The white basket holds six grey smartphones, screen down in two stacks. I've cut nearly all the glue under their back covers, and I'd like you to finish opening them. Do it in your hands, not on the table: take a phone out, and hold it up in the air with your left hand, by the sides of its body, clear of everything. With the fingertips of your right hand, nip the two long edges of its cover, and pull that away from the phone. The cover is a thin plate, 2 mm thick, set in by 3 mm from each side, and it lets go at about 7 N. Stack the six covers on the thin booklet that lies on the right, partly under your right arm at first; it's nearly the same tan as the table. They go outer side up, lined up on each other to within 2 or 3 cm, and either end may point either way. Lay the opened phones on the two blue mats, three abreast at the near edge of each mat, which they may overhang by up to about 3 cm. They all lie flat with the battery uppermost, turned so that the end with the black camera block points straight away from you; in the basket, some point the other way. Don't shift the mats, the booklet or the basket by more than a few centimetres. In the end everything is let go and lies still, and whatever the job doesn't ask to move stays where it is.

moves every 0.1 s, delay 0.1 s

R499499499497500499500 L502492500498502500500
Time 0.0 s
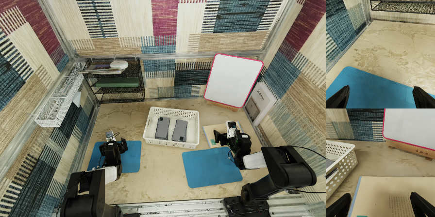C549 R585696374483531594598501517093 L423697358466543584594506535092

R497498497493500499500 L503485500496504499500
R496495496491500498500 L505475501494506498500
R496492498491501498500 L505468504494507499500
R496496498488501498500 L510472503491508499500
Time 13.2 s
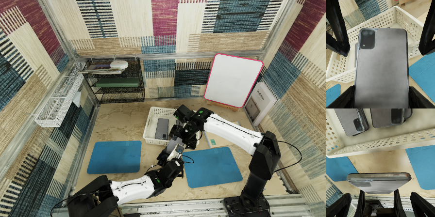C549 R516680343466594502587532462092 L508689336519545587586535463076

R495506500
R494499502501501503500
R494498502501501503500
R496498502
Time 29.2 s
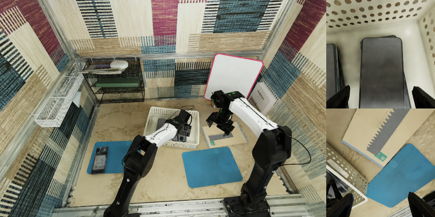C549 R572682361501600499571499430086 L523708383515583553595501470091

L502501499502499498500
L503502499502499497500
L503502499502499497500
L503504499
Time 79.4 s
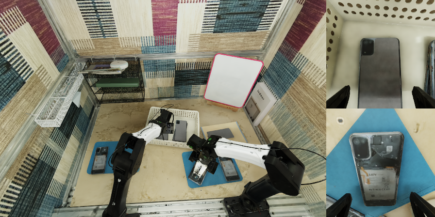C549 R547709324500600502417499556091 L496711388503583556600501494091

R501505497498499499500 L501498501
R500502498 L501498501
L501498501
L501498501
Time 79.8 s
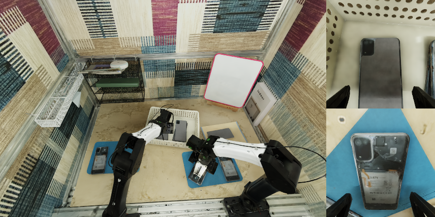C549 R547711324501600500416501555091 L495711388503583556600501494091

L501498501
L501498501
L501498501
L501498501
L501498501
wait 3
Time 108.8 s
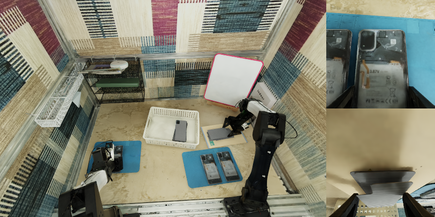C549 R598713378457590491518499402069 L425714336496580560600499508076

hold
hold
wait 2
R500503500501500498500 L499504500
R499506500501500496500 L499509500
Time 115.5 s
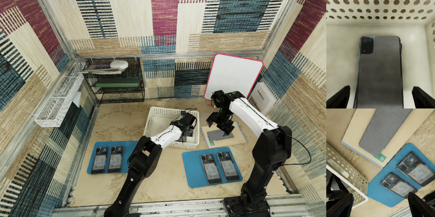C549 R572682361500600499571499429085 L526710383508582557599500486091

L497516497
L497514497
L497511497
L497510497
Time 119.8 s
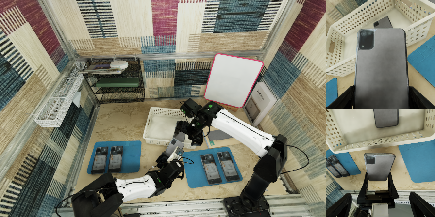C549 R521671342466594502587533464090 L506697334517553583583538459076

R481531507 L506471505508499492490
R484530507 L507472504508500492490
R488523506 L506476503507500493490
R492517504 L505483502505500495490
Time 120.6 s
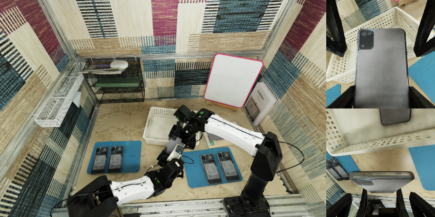C549 R515679342463593504586536463090 L508689336519545587586535463076

R498510501
R499508501
R500504501
hold
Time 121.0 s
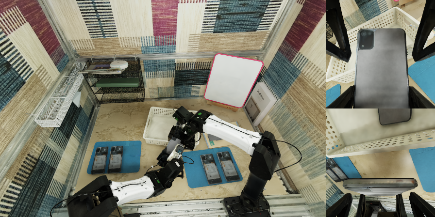C549 R514682343464593503586534463090 L508689336519545587586535463076

hold
hold
hold
R501499500500500500483
R501498500500500499483
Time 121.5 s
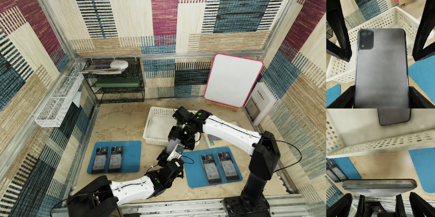C549 R514682343464593503586534463086 L508689336519545587586535463076

R501499500500500499490
hold
hold
R500499500
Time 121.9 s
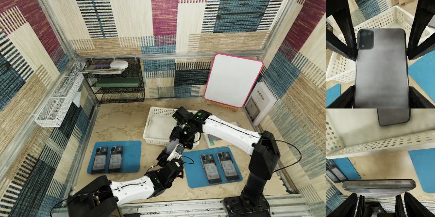C549 R514682343465594503587534463073 L508689336519545587586535463076

R500500501
R499501502
R499501502
R499501502
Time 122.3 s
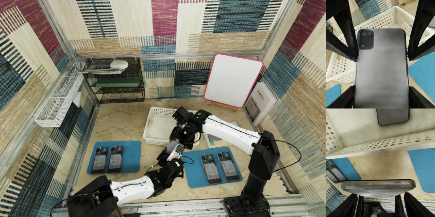C549 R515682343465594503587533463073 L508689336519545587586535463076

R499501502
R499501502
R499500502
R500500502
R499500502
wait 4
R499500502501500502500
R498500502502499503500
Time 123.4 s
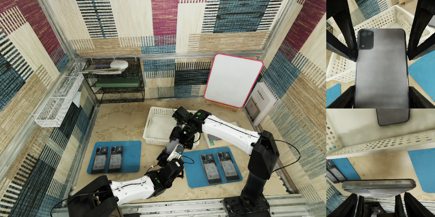C549 R514683343465594503587533463073 L508690336519545587586536463076

hold
hold
hold
hold
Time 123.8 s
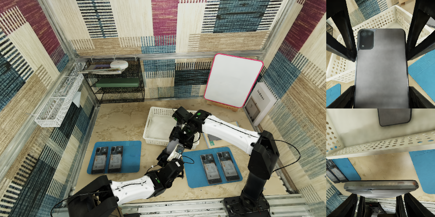C549 R514683343465594503587534463073 L508690336519546587586536463076

hold
R500497500 L501497501
R500496500 L501496501
R500497500 L501496501
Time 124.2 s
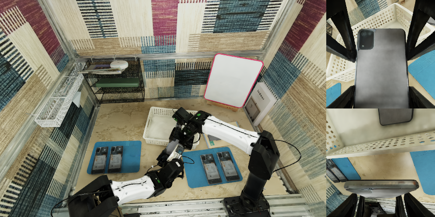C549 R514684343464593503587535464073 L507690335518546587585536462076

R500497500 L501496501
R500497501 L501497501
R500498500 L501497501
L501498500
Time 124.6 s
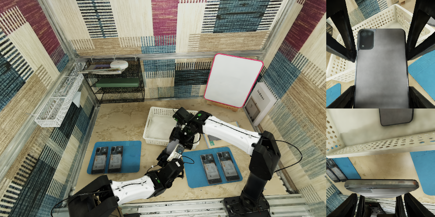C549 R514683343464593504587535465073 L508690336519546587586536463076

hold
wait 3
R500500500499501499500
hold
R500500500499501499487
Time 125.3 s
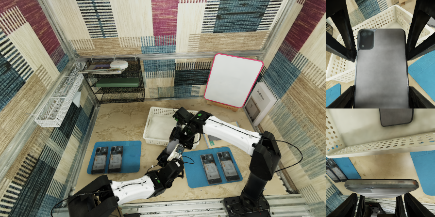C549 R514683343464593504587535465073 L508690336519546587586536463076

R500500500499501499487
R499500501499501499491
R500500500499501499492
R499500500499500499492
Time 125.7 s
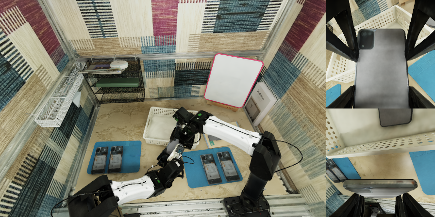C549 R514683343464593504587535465068 L508689336519545587586536463076

R499499499498501498490 L499503500
R500497497497502497490 L498505501
R500495496495504495490 L498507502
R501495495494505493490 L496510502
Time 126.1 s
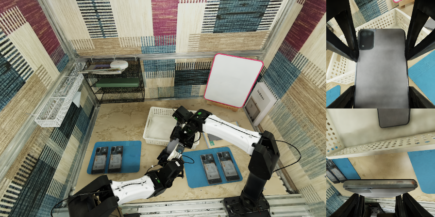C549 R515681343467594504587533464068 L508688336520544588586534463076

R500495494493507492490 L495513501
R501495492492507492490 L494516501498500503490
R502496491492507492490 L494518500497500504490
R502496491492506493490 L494520500496500504490
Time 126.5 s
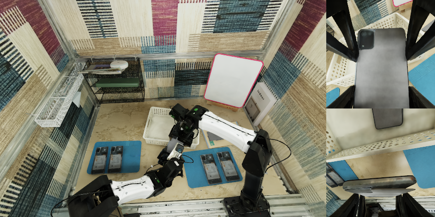C549 R515679344474597502588524460068 L509687337521541589587533464076

R502497492493506495490 L494521499496499505490
R502497492494505496490 L492523498495499505490
R506497495496503498506 L490527495495499506490
R508495499497501499500 L487530492495499507490
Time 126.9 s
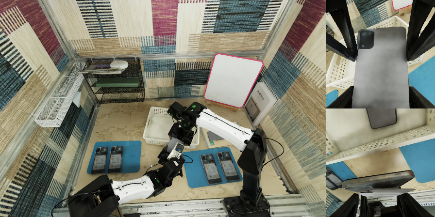C549 R515677344478598499587519455068 L509686338523539589588531464076

R515487508499499502500 L483535487494499508490
R520480515501497504500 L477540482494498509490
R534472528504498504500 L473538473492498510490
R545467538508499501500 L472530466492497510490
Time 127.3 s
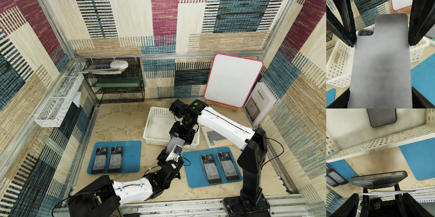C549 R517675346475597497587521455068 L508690335524539589588530463076

R553469536507502501500 L460520473489492506490
R558475530504505500500 L444520482486487504490
R566495518496512498500 L425526493480480504490
R582506523495519492500 L406538497475474506490
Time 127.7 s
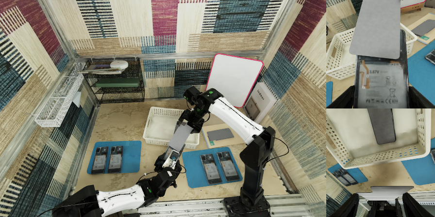C549 R528667358468595502582529451069 L504687328529540587590520461076

R583513518491523494500 L404542495471475505490
R572517507487521496500 L409543489468478503490
R565517502486521498500 L415544485466481501490
R562517502485522500500 L421545482465483500490
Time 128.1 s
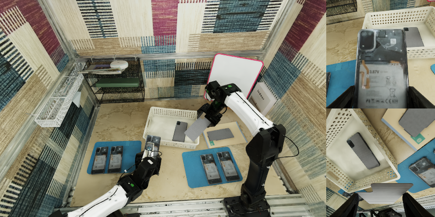C549 R554671370473596506567523429069 L476687334508552585599508486076

R562521502483524501500 L431545482466486498490
R561526503481525501500 L440541485468487496490
R559528503480525502500 L460545491474493497490
R558525504481525503500 L478552497478499499490
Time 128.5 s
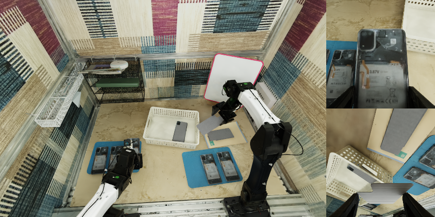C549 R575676376474596504544516412069 L453694335495569573600499507076

R551527502483521505500 L492555499483503500490
R543531499484518506500 L497551502488503501490
R527539493486511508500 L495543498492502501490
R514543491488506509500 L494538495493501502490
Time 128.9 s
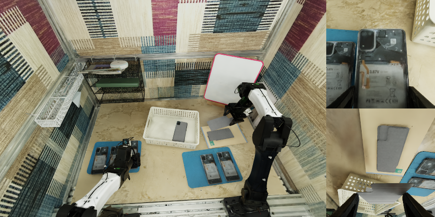C549 R594685381471596500522506403069 L450706338497576565600498507076

R506547490491502510500 L493528491493500502490
R503550489492500511500 L494522489492500503490
R501545490494499510500 L493519486491500503490
R500537491495498508500 L492521483490500503490
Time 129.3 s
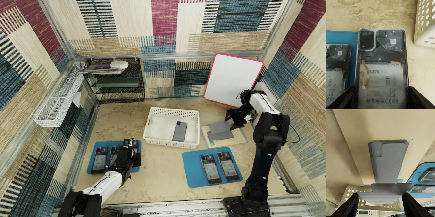C549 R598699381463593496516502401069 L451709341498574567600497506076

R498528491496498506500 L492523481489499503490
R497524490496498505500 L492524481488499503490
R497522487495498504500 L493522481489499503490
R497521486495499504500 L495518484490500503490
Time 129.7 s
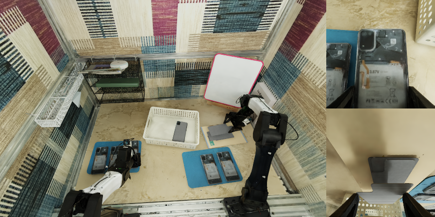C549 R598707382460592496517503401069 L450710340498575566600498506076

R497516486494499504500 L497511488493500502490
R497511485494499503500 L498507493496500501490
R497508485494499503500 L498503496
R497506484494499503500 L499501499
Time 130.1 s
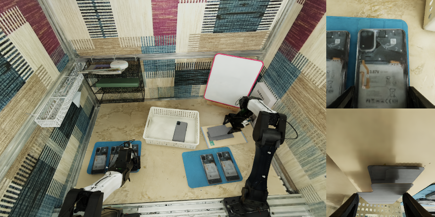C549 R598710383460592497517504402069 L449714337497580560600500506076

R497506483493499503500
R497505483493499503500
R497504484493499503500
R497503487494499502500
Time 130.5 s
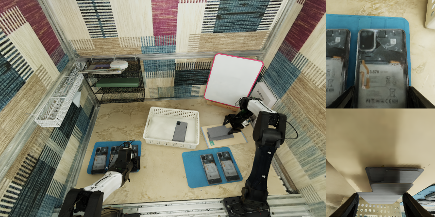C549 R598711382459591496517503402069 L449714336496580560600500506076

R498502491496500502500
R499501495
R499500498
hold
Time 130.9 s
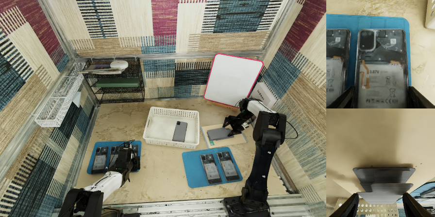C549 R598712379457590492518499402069 L449714336496580560600500506076

hold
hold
R500503501 L500504501
R500506501500500499500 L500509501
R500507501 L500509501
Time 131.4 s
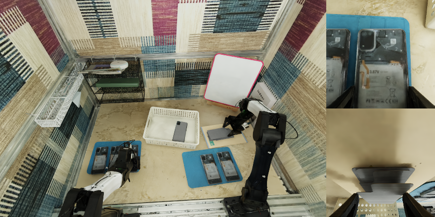C549 R597712378457590491517499402069 L449715336496580560600500506076

R501507502 L500506501
R501505503501500498518 L500500503502500500514
R501503504502500498518 L500499503502500500510
R501502504502500498511 L500500501501500500507
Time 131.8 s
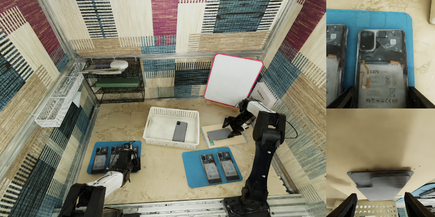C549 R597713378457590490517498402080 L449717336496580560600500506082

R501502504 L500502498
R501501504 L499504496
R501501504 L499504496
R501501502 L499504496
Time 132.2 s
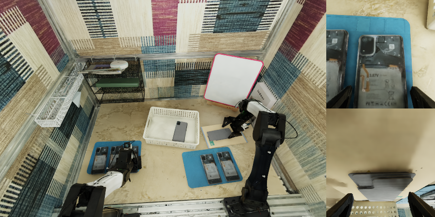C549 R597713378457590491518499402085 L449716337497579561600500506086

R499483501502500493500 L499489496
R498465500503500487500 L499474496
R492449497504497482500 L511460500499501500506
R487434494507494480500 L524451507500503500506
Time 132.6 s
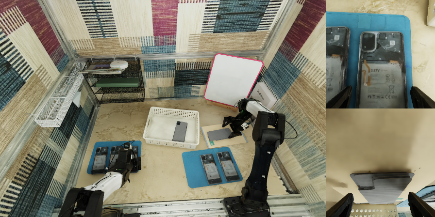C549 R597712378463593491518498402085 L449713336496580560600500506087

R477436484509485481500 L544462507498506500500
R470444475509478483500 L557477504495507500500
R464453467507472484500 L562486503494506501500
R462460462506468485500 L562488505494505501500
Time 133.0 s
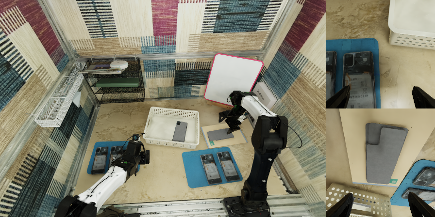C549 R587695375481598496535503406085 L465700340504578562600500494091

R463463462506466485500 L561484509496504501500
R464462463507466485500 L561480511498504500500
R480471475506476489500 L562480511498504500500
R496481486504487492500 L562481510498505501500
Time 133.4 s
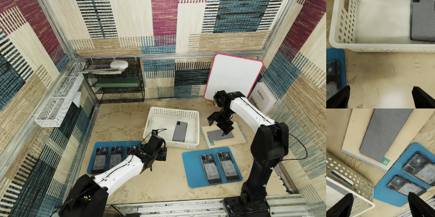C549 R571685364495600497565502424085 L488696343510581558599500483091

R509491494501496495500 L561483514497505501500
R511494497501499496500 L560485517497506502500
R508494497 L549491533497504502500
R507494498 L538496545498502502500
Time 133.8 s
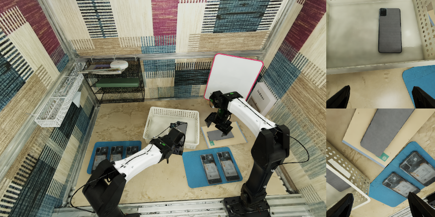C549 R570683362499600499570500429085 L510691350516581556597499474091

R505493498 L526503556498500502500
R503493499 L517507561497500502500
R501494499 L511520555497501502500
R500497500 L510531546497502501500
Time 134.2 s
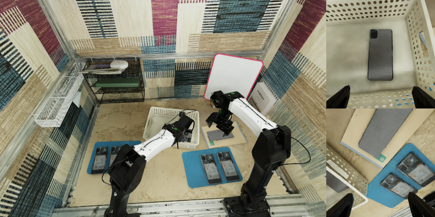C549 R572682361501600499571499429085 L521692369515581557597500475091

L508543529496503501500
L510546520497503500500
L509535513499503499500
L509521511501502498500
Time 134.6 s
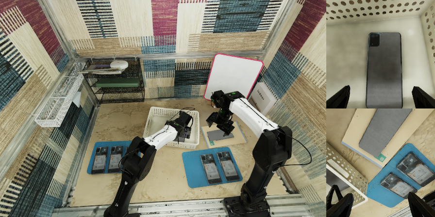C549 R572681361501600500571499430085 L522707378512584553597502475091

L508506509503502497500
L506500508502501497500
L504500505
L502502503
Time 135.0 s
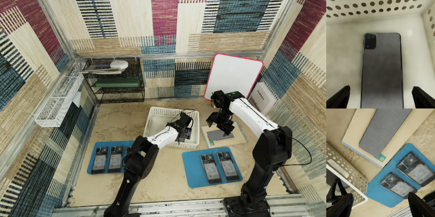C549 R572681361501600500571499430085 L523710380513583555597502474091

L502502502
L502502502
L501502502
L501500502
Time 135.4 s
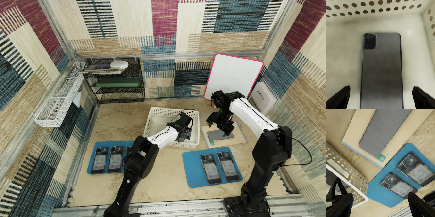C549 R572681361501600500571499430085 L523711380514583554596501474091

L502498502
L502497502
L501498501
hold
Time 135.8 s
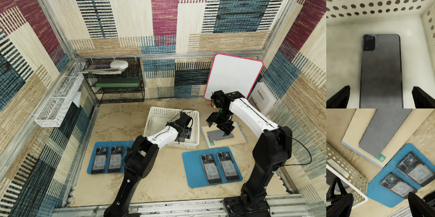C549 R572681361501600500571499430085 L524710381515583554596500473091

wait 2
L500505501
L500510503
L500509503
L500509503
L501506503
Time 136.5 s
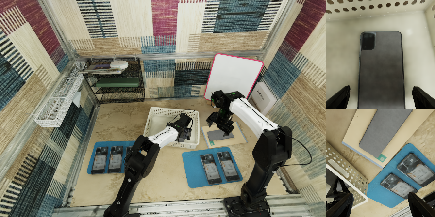C549 R572681361501600500571500430085 L524713381514584553596501473091

L501506503
L501507502
L500510501
L499511500
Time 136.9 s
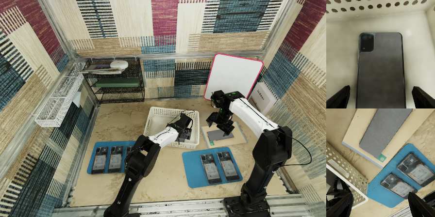C549 R572681361501600500571500430085 L524714382515583554596500473091

L498511499
L498509498
L497508498
L497508497
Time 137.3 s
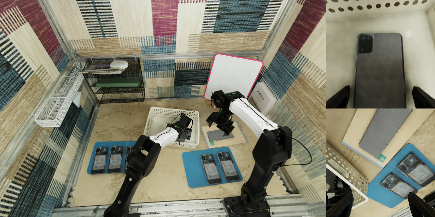C549 R572681361501600500571500430085 L525715383515582555596500473091

L497508497
L497508496
L496507496
L497506497
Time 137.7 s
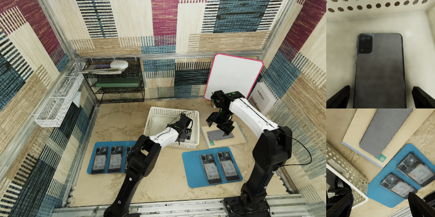C549 R572681361500600500571500430085 L525716383515582555596500473091

L498504498
hold
hold
hold
L500500500500499500468
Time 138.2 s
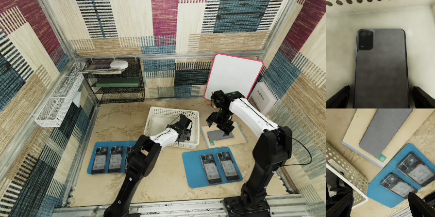C549 R572681361500600500571500430085 L524717382515583554596500473091

L500500500500499500468
L500500500500499500483
L500500500500499500484
L500500500500499500484
L500490500
L500481500
L500464500
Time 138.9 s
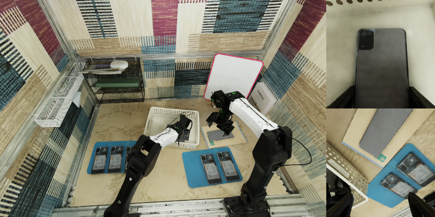C549 R572681361500600500571500430085 L524717382514583554596501473076

L500448501
L501427503
L502408506504499497490
L500403497508500497490
